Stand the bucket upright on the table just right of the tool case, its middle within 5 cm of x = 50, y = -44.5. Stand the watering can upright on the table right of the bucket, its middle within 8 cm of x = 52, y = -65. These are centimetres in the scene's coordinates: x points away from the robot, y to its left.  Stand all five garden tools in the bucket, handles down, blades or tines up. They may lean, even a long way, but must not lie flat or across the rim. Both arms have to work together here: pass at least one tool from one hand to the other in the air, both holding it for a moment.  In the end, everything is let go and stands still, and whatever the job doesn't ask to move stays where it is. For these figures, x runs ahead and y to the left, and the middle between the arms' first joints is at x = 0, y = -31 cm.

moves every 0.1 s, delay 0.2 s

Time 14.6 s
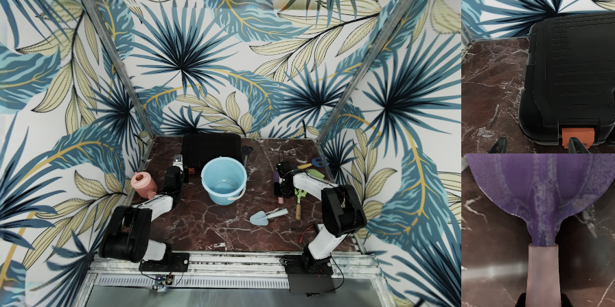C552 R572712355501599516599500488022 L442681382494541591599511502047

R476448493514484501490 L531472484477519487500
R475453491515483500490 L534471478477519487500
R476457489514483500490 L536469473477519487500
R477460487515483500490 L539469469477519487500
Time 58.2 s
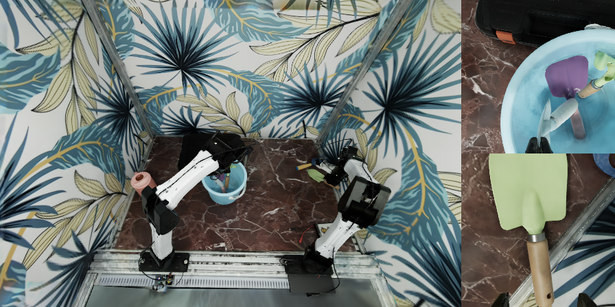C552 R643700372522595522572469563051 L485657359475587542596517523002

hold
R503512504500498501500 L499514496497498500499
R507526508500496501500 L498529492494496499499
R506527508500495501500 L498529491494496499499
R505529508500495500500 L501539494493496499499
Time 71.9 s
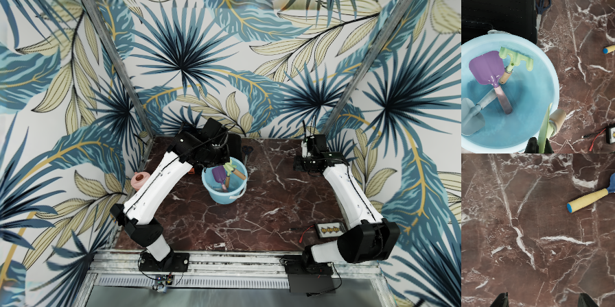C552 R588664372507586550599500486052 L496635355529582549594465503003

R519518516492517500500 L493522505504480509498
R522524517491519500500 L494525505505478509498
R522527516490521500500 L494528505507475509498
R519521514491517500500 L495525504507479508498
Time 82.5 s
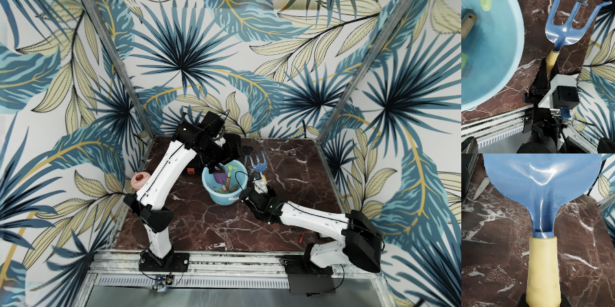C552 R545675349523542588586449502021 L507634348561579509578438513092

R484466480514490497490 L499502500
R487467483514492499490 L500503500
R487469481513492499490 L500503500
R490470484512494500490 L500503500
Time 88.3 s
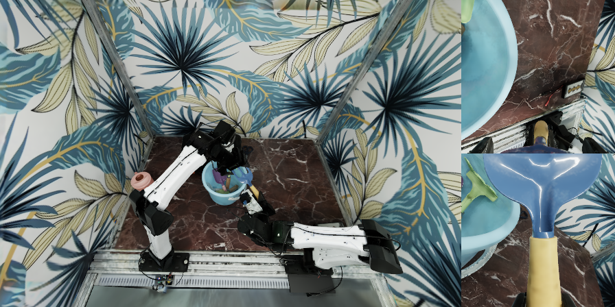C552 R533664334503523597577437513051 L516645351561579510578439509069

L500504503
L500505503
L500504503
R501498488 L500504503
R501495475 L501504502
R501491462 L501504502
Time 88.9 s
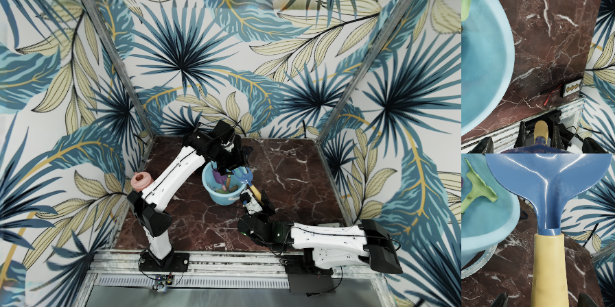C552 R532664332501524597578439514051 L516644350561579511578438508069

R506488458502502498500 L501504502
R514491463503504496500 L500504502
R521492477504505495500 L496495503503502501490
R521489488505504495500 L491486504507503501490
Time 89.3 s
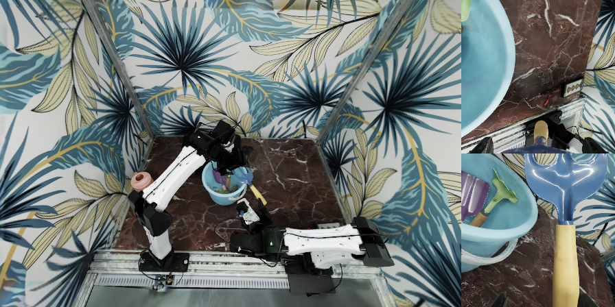C552 R528663320499527596579441517051 L516645351560579510579439508069

R518487497505503496500 L484475507513504502490
R513488501505501497500 L477469509517505503490
R507489501504500496500 L472465510521506505490
R504490501504499496500 L469463509524507506490
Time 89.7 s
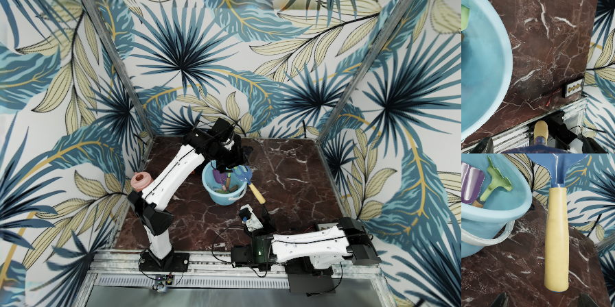C552 R532663318503526596580441514051 L513638353560578516579439498069

R503490501504499496500 L477473505518506505490
R502491500504499496500 L477474504519506506490
R502493500503499497500 L476470504521507507490
R501496500502499497500 L477472507524509510490
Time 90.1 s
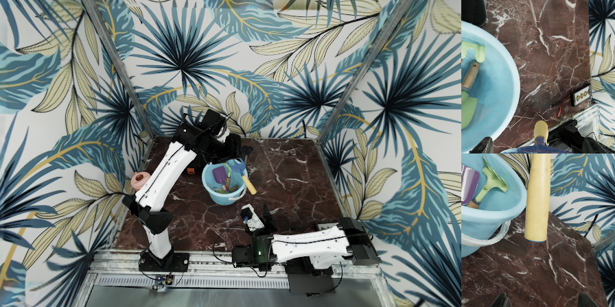C552 R533661318503524597579440512051 L507632356558577526581445482069

L478475509525510512490
L488493510521512515490
L495505511519513518490
L505517513516515520490
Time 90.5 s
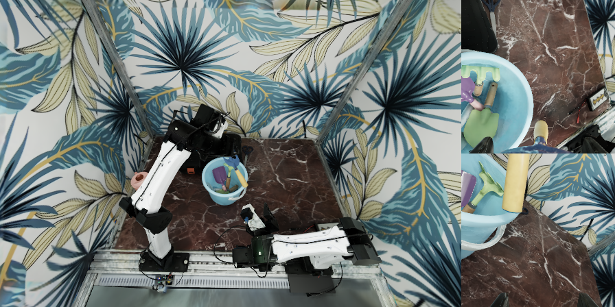C552 R533660318503522597578438512051 L503626359554576535583457465069

L512527515514515521490
L520536517512516522490
L520538517512515521490
L514525515510511515490
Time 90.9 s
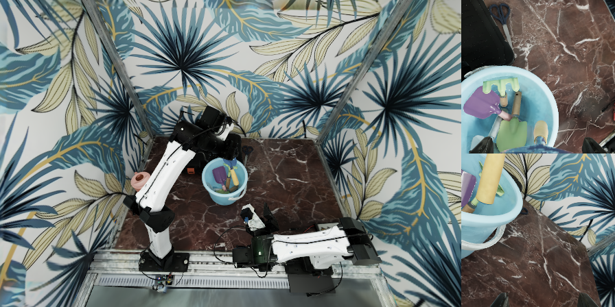C552 R533660318503522597577438512051 L506635362544582537582481446069

L512521514510509513490
L511517514510508511490
L512518512509507511490
L512519510507506509490
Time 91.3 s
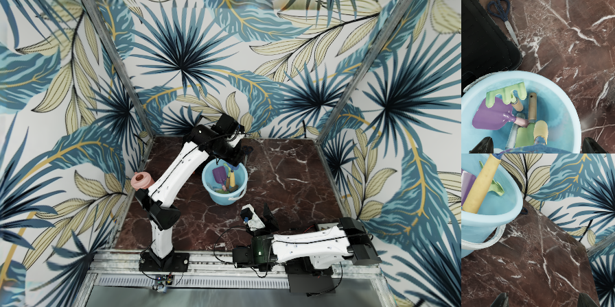C552 R533660318503522597577437512051 L510643364536585538577496436069

L510516510506505508490
L508513509506504506490
L507509509505503505490
L507509508505503505490
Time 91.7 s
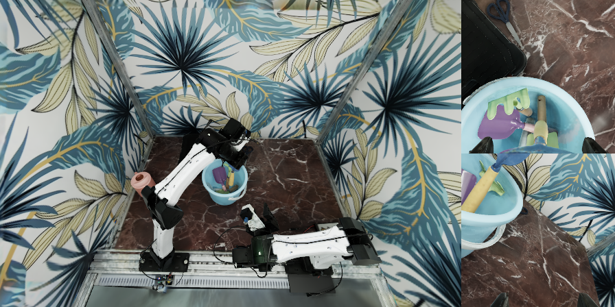C552 R533660318503522597577437512051 L512647366532586539573504432069

L507509507504503504490
L507508507504503504490
L506508506504502504490
L505507505503501503490
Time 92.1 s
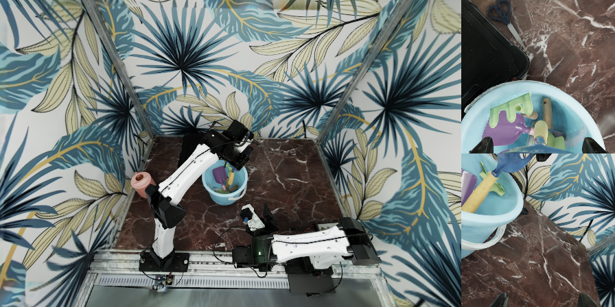C552 R533660318503522597577438512051 L513650367530586540571508430069

L504505504503501502490
L503504503
L503503502
L503502502
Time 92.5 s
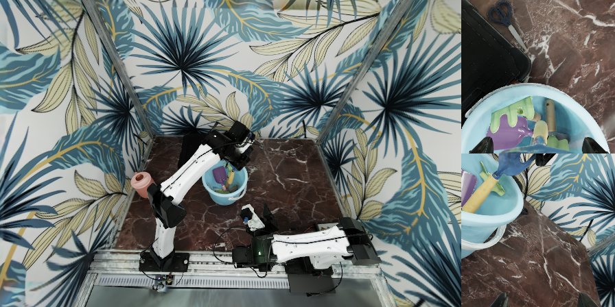C552 R533660318503522597577438512051 L514651368529587541570511429069

L503500502
L502501501
hold
hold
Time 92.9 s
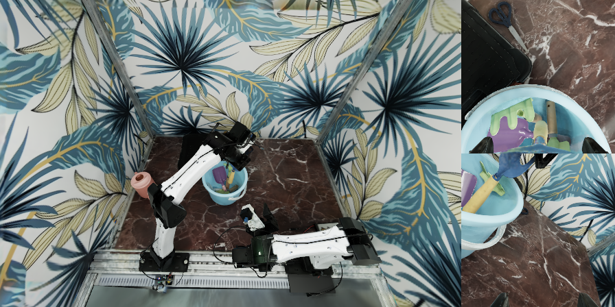C552 R533660318503522597577438512051 L514651368528586542569512429069

L500496500
L500496500
L500496499
L500496499
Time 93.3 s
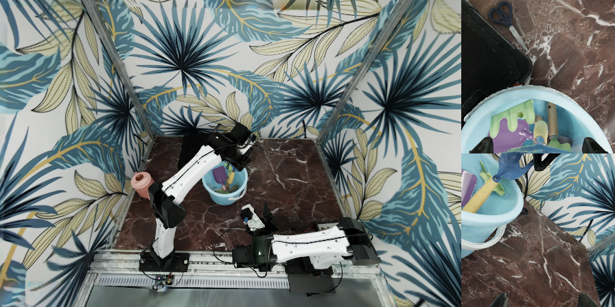C552 R533660318503522597577438512051 L515652368528586542569512429069

L500496499
L502509502503500499490
L504522504507500500490
L504531504507500500490
L505527506508500499490
L506516510508499496490
L504510510508499496490
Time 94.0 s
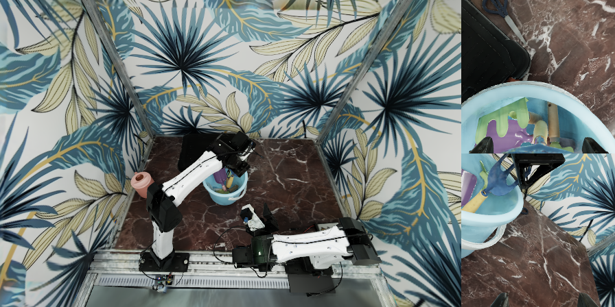C552 R533660318503522597577438512051 L515666367525587543568516429069

L503506509507499496490
L502505507506499496490
L501501505504500497490
L500500503503500498490
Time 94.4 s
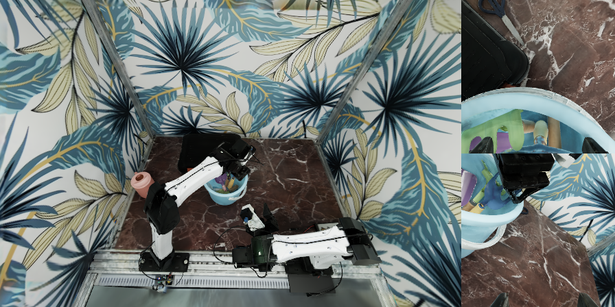C552 R533660318503523597577438512051 L516670369527584547569517430069

L500500502501500499521
L499501501501500499521
L499501501500500500518
L499503498
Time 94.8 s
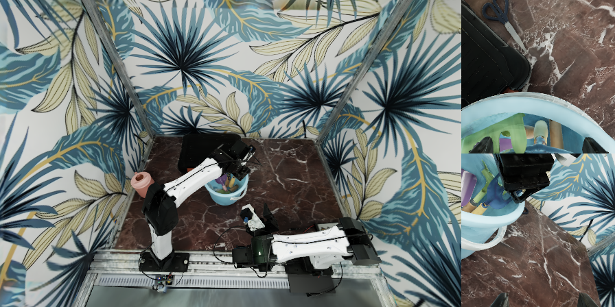C552 R533660318503523597577438512051 L516669370527582549570519431087

L499503498
L499503498
R499499502497503503493 L499492498
R499499505493505506493 L500481498
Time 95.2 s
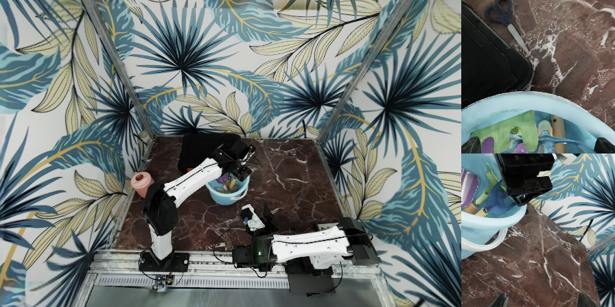C552 R533661318503523597577438512050 L516669370527582550570519431087

R498497508490508509500 L498467496
R497494511487510512500 L497457495499499499500
R497494509489508510500 L496470494
R497495508489508510500 L485480488495498501500
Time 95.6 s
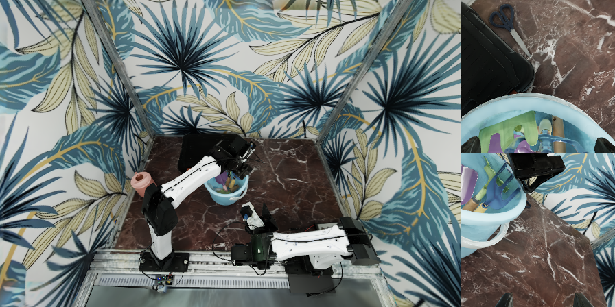C552 R532661320507530595581443512045 L516659370530581551570518431087

R498496508489508510500 L476486482493497502500
R497495508489508511500 L471482480493496501500
R497496509488509511500 L465474478495494498500
R496497508488508510500 L459472478496492497500
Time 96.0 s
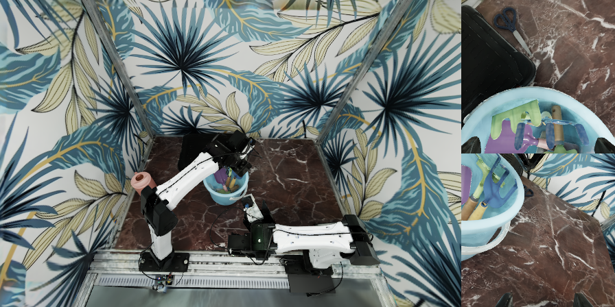C552 R532660322512542590588454510045 L511654365528584547569516430087

R496496509488508510500 L457477477495492497500
R497497509488508510500 L456488475493492498500
R497497509488508511500 L457496474492493499500
R496497508488508511500 L459499474492493499500
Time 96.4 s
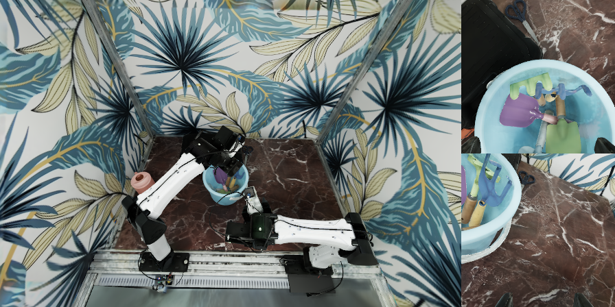C552 R532659325515552584593463506045 L500645360529583548574513434087

R495496508487508511500 L460497474492493499500
R495496509487509511500 L460496473493493498500
R497496508488508510500 L465497476493493498500
R498497508486509512500 L465499474493493499500
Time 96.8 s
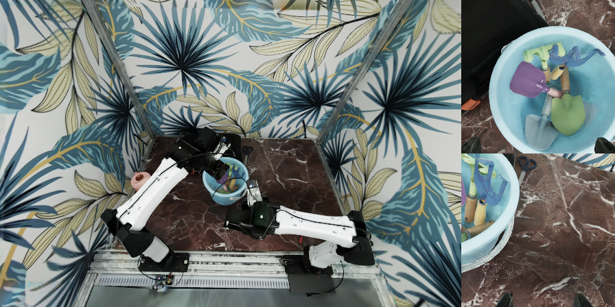C552 R531659328516563576597474501045 L487643353527585546578509438087

R498497509485510514500 L467499474493493499500
R497496511483511516500 L476502480494495499500
R495496511483511516500 L486503487495497500500
R494497510482511516500 L495504494496498500500
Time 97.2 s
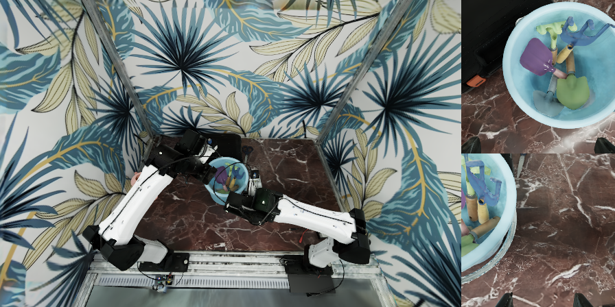C552 R531658332515576563599488492045 L476641346526586545582506443087

R493498509482511516500 L498506498496499500500
R492499509482511517500 L498505499496498500500
R491499509482511517500 L498505499496498500500
R490500510482511518500 L498504499497498501500
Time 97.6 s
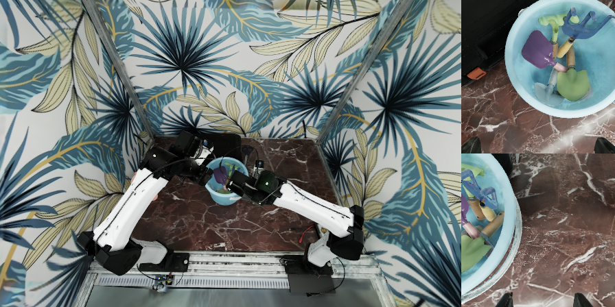C552 R530658336510586550598499482045 L476641345526586544582504443087

R488501511482511518500 L499503500
R487502512482511518500
R484503513482511519500
R487501508487507514500 L500498501
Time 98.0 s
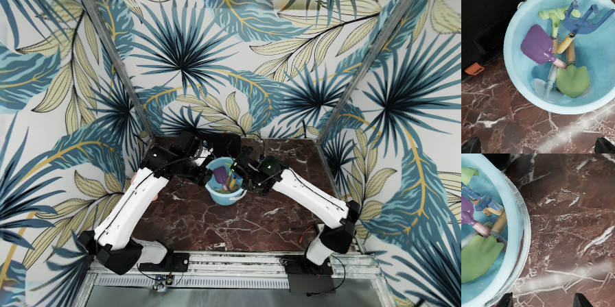C552 R528660341500595532593511466045 L476643345525588541583503444087

R487501506489506513500 L500497501
R488500506491505512500 L500497501
R488499509492505512500 L500497502
R491499510493505510500 L500498501
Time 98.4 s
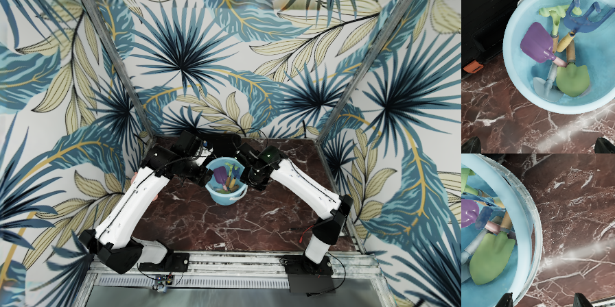C552 R525662343492598520589516458045 L476643345525588541583503444087

R491498510495504509500
R490498508495503508500
R490498509496503508500
R491498510496504508500
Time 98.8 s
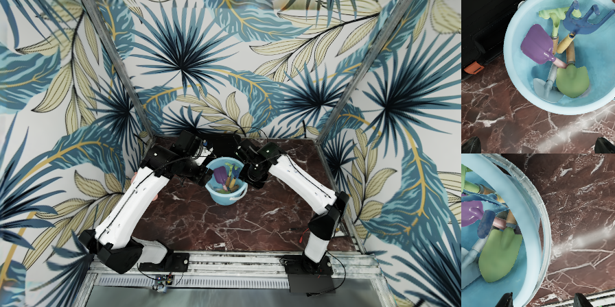C552 R524664345487598514587518453045 L476642345525588542583503444087

R493498509497503507500
R494495508499502506500
R495494506500501505500
R496493506501501504500
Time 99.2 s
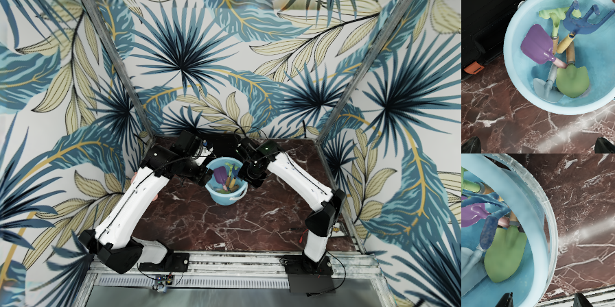C552 R522665346484598510584519450045 L476642345525588542583503444087

R497494506501501504500
R497494507502501503500
R498495505
R498497503
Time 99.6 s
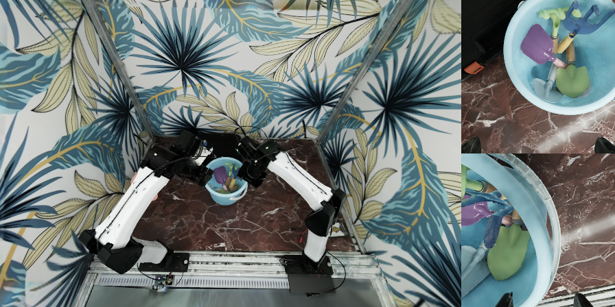C552 R522664347482598510584521449045 L476642345525588542583503444087

R499499502
hold
hold
hold
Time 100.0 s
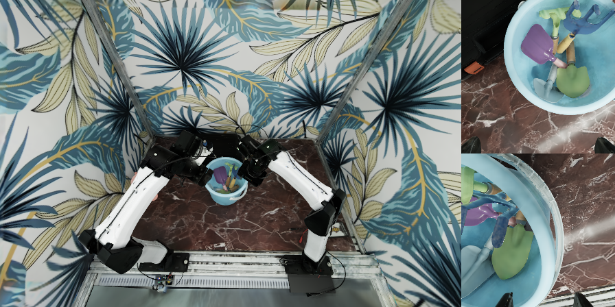C552 R522664347481598511583522449045 L476642345525588542583503444087

hold
R496514503
R493529505
R494530503
R494529503
R492526505
R493528504
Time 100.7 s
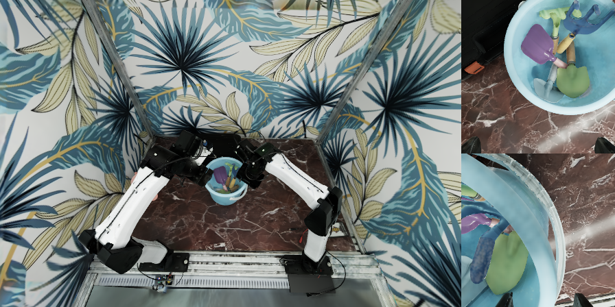C552 R520673348482598510583520449045 L476642345525588542583503444087

R493525504
R494515503501499502488
R496509501501499502488
R498506499500499501494
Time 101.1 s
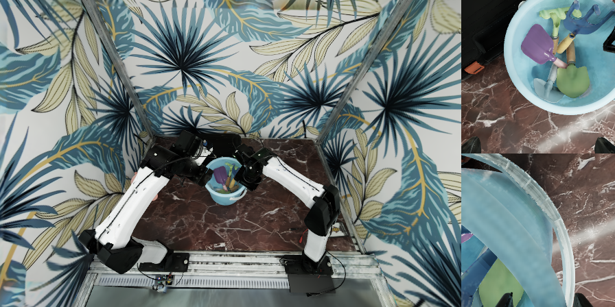C552 R519679350481598511583522448040 L476642345525588542583503444087

R500505498
R500504498
R500504498
R500503498500499500488
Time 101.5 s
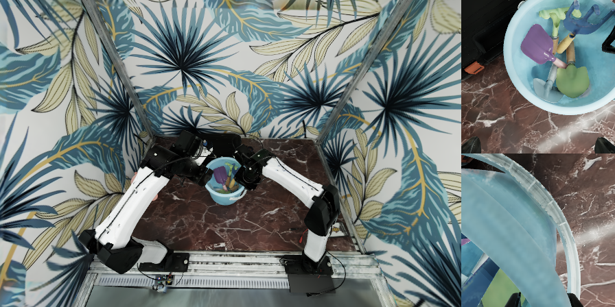C552 R518680350481597511583522449034 L476642345525587542583503444087

R501500498500500499488
R501499499500500500494
R500498499
R500498500
